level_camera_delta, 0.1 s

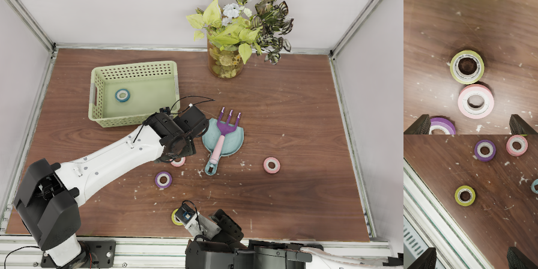R 9 604 1, -39 87 32, 65 1 76, 66. L -81 706 236, -9 97 21, 97 3 26, 76. Camera 777, 1 93 38, 100 -1 0

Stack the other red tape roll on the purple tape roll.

R506508497500502497499 L509516485498504496501
